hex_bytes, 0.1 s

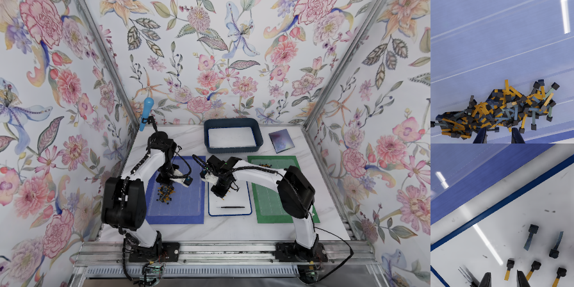R 26 822 381, -18 98 1, 51 8 85, 20. L -202 782 415, 0 100 0, -33 0 -95, 21. Camera 873, 1 76 64, 100 -1 0

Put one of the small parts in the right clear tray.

8027F88377E4794869C7C800800800800800800C67
